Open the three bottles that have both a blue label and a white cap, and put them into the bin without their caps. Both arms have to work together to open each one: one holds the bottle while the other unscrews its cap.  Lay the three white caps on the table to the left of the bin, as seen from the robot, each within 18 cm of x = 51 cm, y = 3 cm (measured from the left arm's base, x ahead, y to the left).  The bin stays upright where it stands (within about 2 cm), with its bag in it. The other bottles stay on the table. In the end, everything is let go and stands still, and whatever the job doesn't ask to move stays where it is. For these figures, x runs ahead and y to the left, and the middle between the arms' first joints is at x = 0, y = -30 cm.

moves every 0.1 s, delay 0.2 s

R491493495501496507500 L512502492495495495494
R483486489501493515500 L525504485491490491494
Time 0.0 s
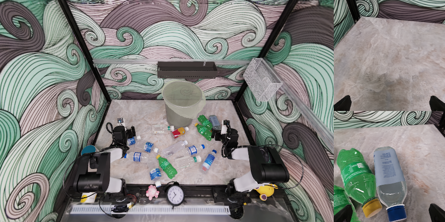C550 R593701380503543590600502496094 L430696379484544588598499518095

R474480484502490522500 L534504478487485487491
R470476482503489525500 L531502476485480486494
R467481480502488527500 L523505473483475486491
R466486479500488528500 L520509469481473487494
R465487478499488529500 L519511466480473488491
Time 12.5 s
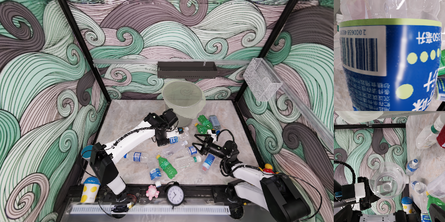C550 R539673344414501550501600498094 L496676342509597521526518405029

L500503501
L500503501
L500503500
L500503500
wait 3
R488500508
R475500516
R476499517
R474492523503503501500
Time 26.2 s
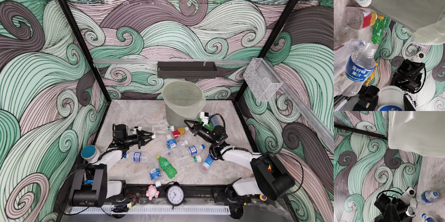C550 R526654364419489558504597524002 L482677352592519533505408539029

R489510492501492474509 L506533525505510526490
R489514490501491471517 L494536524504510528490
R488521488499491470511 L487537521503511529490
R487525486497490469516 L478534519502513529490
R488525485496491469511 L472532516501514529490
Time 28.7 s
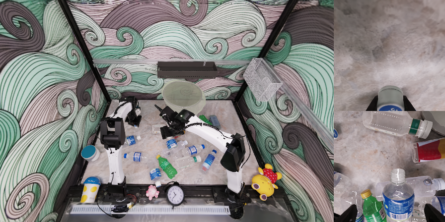C550 R504680354482596522594510533083 L445710388504600501598496483029

R518503489496500490500 L496524500498502504490
R514501492497500493500 L497520498498501504490
R511501493498500494500 L497516496497501503516
R509500494498500495500 L497514494496501503516
R508500495498500496500 L496512493496501503514
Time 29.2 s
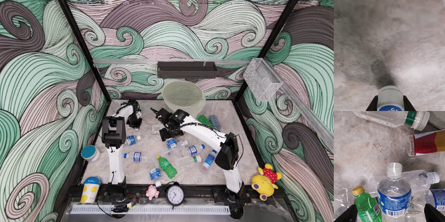C550 R506681352490598520594503534083 L445717390504600503598497482030

R505499496 L497511493495501503500
R502500497 L497511492495501503500
L497510493495501503500
L497499493495501503500
L498487494496501502500
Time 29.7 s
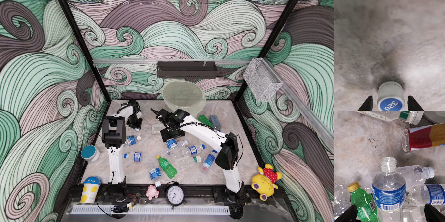C550 R508681351494598518594500533083 L445718390503600503598498482044

R498501501 L499471497
R499501501 L499463500
L499462499
L499465497
L500466497
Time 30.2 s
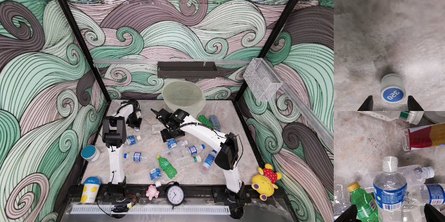C550 R508681351494598518594500534083 L444713389501600499598498482044

L500468498
L500470498
L500472498
L499472499
L500471500503500501500
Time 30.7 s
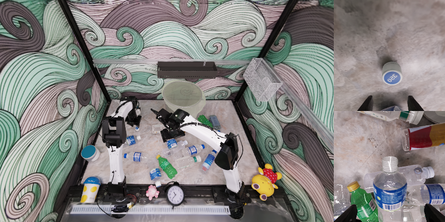C550 R508681351494598518594500534083 L444708388501600497598498482044

L500471501504500500500
L500473500503500500500
L499476500503500500500
L500477501504500500500
L500480500504500500500
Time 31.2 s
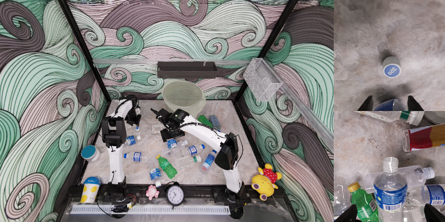C550 R508681351493598518594500534083 L444705388501600496598498482044

L500481500504500500500
L500481500504500500500
L500481500504500500500
L500483500503500500500
L500489500
L500496501
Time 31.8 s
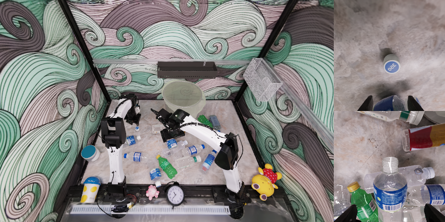C550 R508681351494598518594500534083 L444701388501600499598499482044

hold
hold
L500502501
L500502501
L500503501
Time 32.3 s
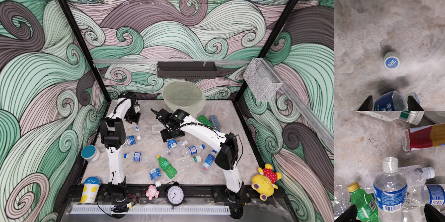C550 R508681351494598518594500534083 L444699388501600499598499482044

L500503501
L500503500
L500503500
L500503500
L500503500
R500514499496500498500 L501501495500507499500
R501528498491501497500 L502500490500514499500
R501540497489501496500 L503498485500521498500
R501547497487501496500 L503493483502525497500
R500542499491501498500 L503487484505527496500
R498536500496500500500 L504486485505528495500
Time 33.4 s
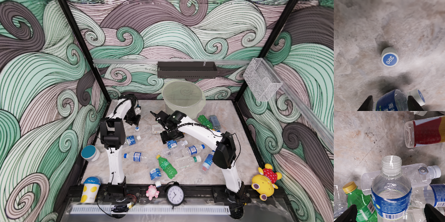C550 R509691349498600509594498533083 L444701384501600496594498467044

R497527501 L506488485505529495506
R495521502 L507491484505530494506
R494511504 L507493482505530494500
R495505503 L508492482505530494500
R497502501500500501460 L507491484506530494500
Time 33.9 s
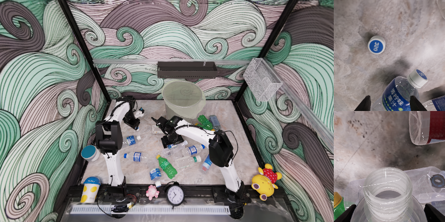C550 R509702349500600505594499533083 L444698377503600498578497437049

R498502500499500501460 L507492484506530493500
R499493500499500500460 L507493484506529493500
R499484500499500500460 L507493484506527493500
R499472500499500500460 L506494486506524494505
R500466499499500500460 L506494487506521494505
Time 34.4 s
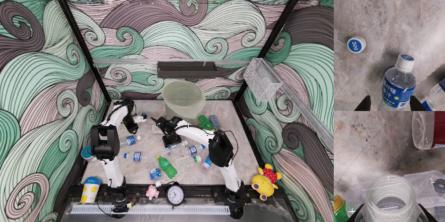C550 R508702350498600506594500533061 L445696370507600501551497414049

R502469498 L505495490505517494500
R505475496500500499490 L505497494503511495500
R506481495501500498490 L505498497502507495500
R506484496502500499490 L505499498502504496500
R504481498503501500490 L505499497501502496500
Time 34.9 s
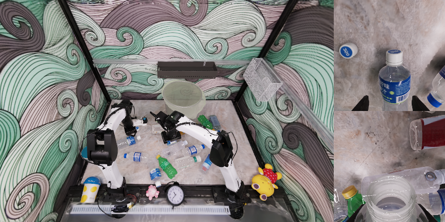C550 R507692350496600507594501533061 L445695367509600503534499406053

R503478501505501501490 L504499497501501496500
R502475501506501502490 L504499497501500496500
R502472501507501502490 L504498497501500496500
R501470501507501503490 L503497499
R500470501507501503490 L502498500
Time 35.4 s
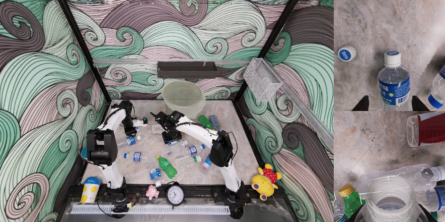C550 R508691350498600508594499533061 L446695366512599503532499405053

R500473500506501503490
R500476499505501503490
R501478499504501503490
R501479499504501503490
R501479499504501503490
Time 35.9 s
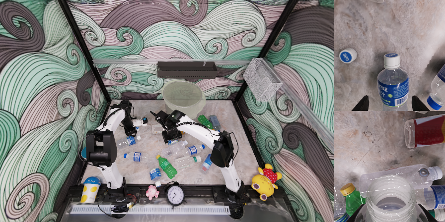C550 R508689351498600510594499533061 L447694367514599504532499405053

R501479499504501502490
R500482499504501502490
R500488500503501501490
R500496500
hold
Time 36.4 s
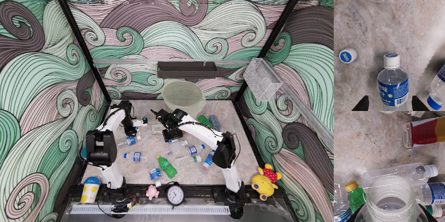C550 R508683350495599513594500533061 L447694367514599504532499405053

R500503501
R499503501
R499504500
R499504500
R499504500
R499504500
R499504500
R499503500
R503494509504501506490
R508484517508504513490
R512473525513506519490
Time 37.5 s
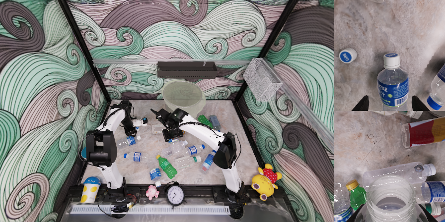C550 R508683350495599514595500532061 L447694367514599504532499405053

R513457531516507525490
R509449534519507528490
R505451533519506527490
R504455530518505526490
R503456529518505526490
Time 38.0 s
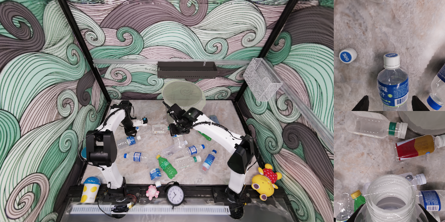C550 R516672359476592531596516524061 L447694367514599504532499405053

R505454528518506526490
R505449527519506527490
R505445526520506528490
R505444524520506528490
R506443522521506527490
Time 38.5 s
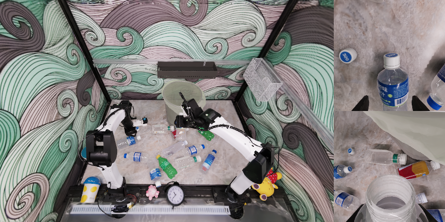C550 R521660367459576551591536520061 L447694367514599504532499405053

R506441521522505527490
R506439521523505526490
R507437521525505526490
R507435522526504523490
R508435522527503520490
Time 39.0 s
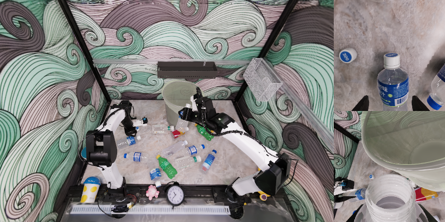C550 R525645374448551569581555521061 L447694367513599504532499405053

R508435525526502514490
R507437526525501509490
R507443529522500500490
R504445534520499493490
R503458539516497485490
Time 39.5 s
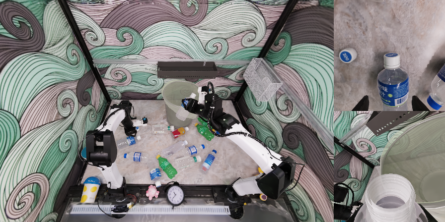C550 R529629383447527581575559529061 L447694367513599504532499405053

R503474540511497479490
R503494539504496474490
R502508539500495471490
R502522535496494470490
R502533532493494470490
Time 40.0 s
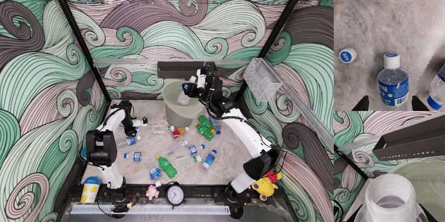C550 R528617400452527583585538536061 L447694367513599504532499405053

R502542527491494470490
R502547523490493471490
R504550520491494472490
R505550518492494474490
R504550518494495478490
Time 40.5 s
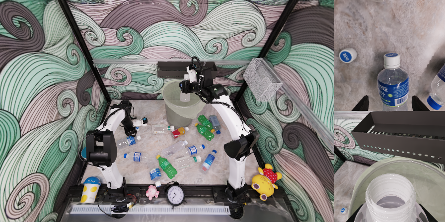C550 R526629412459550577591512540061 L447694367513599504532499405053

R502547518496495481490
R500545520497496486490
R497539524500497489490
R494535528502498493490
R492533530504498495490
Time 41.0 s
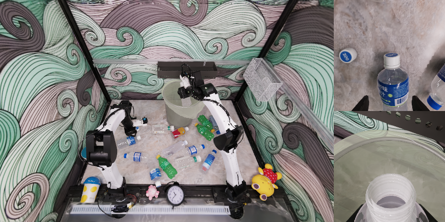C550 R526649419468565570590496544061 L447694367513599504532499405053

R490529533505499499490
R487527534506499501490
R486527534506499503490
R486529533506499503490
R489531526503499503490
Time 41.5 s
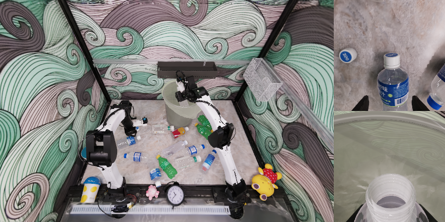C550 R523665428471567568589492545061 L447694367513599504532499405053

R490532521501499504490
R495533509496499503490
R498535501492499502490
R499527500493500501490
R499519501495500502490
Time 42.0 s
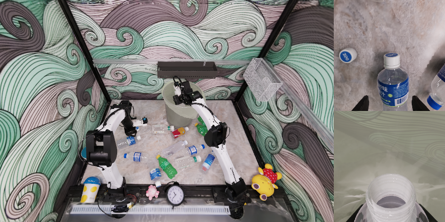C550 R521679432472570565589494545061 L447694367513599504532499405053

R500511502497499502517
R500505502499499502517
R499501503500499503516
R499501504
R499501504
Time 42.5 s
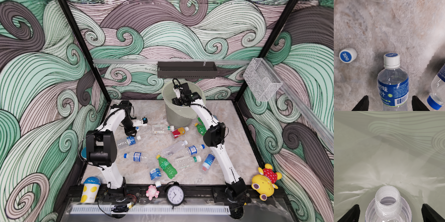C550 R521683431473573562589495545077 L447694367513599504532499405053

R498501503
R500490500502500502500
R502478498503500501500
R506459491503502504500
R508433488506504508500
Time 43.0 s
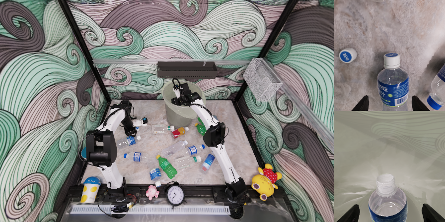C550 R519685431471574561589497546077 L447694367513599504532499405053

R511422479505507511500
R511432481504506509500
R513428477504508511500
R515431474503509513500
R518433467500511515500
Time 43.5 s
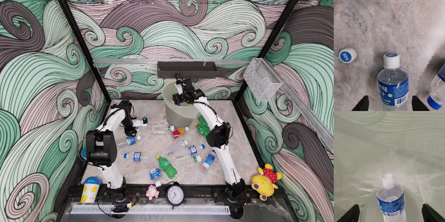C550 R521666427467567566591504541077 L447694366513599504532499405053

R520428464502512518500
R520424464504513519500
R515444474503510514500
R509461487504507509500
R505482496502504505500
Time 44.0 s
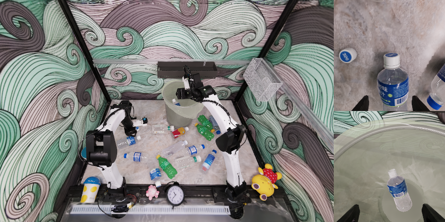C550 R527645415465562570593521529077 L447694366513599504532499405053

R504491498501502502500
R504491498
R504491498
R504492498
R504492498
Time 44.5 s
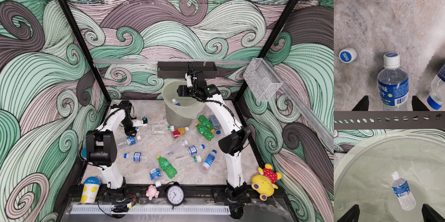C550 R527642414464560571593524526077 L447694366513599504532499405053

R503492497
R502492497
R501493498
R500495499
hold
hold
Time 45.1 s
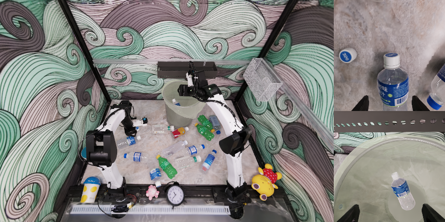C550 R528640413464559572593525526077 L447694366513599504532499405053

hold
L508507502500498500500
L517513505500497500500
L522522507500496500500
L524528510501495500500
L516535509502495500500
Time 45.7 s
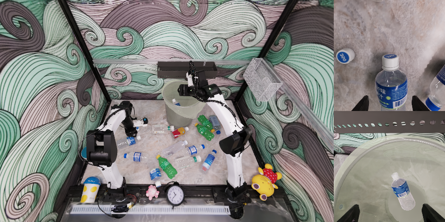C550 R528640413464559572593525526077 L449697366513599503534498406053

L508539510503496500500
L503538510504497500500
L503535512505498500500
L503525513505499500500
L503518513505499500500
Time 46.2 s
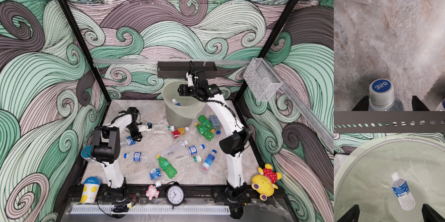C550 R528640413464559572593525526077 L453712365513599500537495407053

L503510512505500500500
L502506509504500500500
L502503507503500500460
L502502506502500501460
L502502504502500501465
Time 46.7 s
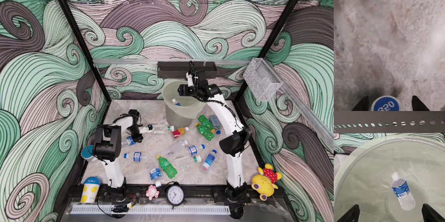C550 R528640413464559572593525526077 L453716367513599503538498407036

L502502504502500501472
L502502504501500500472
L502502503501500500472
R502498492501501504500 L502494502
R503494484502502508500 L502485502
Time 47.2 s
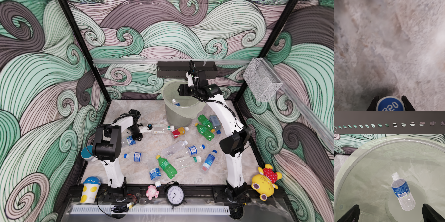C550 R528640413464559572593525526077 L453716368512599504538499407029

R505490474503503512500 L501470502
R505474471508503516500 L501456502
R503466472511503518500 L501445501
R502468475511502518500 L501439497
R499476482509501516500 L500446494
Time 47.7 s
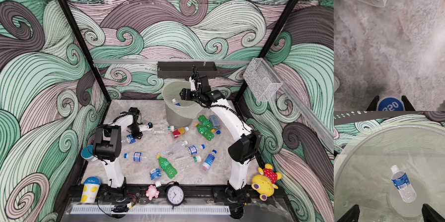C550 R531641405462555574592533522077 L453710370512599504538499407029

R497484480508501516500 L502449491500494494490
R498487476508501517500 L504453489500487489490
R499488470509501518500 L507454490501482484490
R498481467511501520500 L509454493503479481490
R497479469511501520505 L512457495503477481490
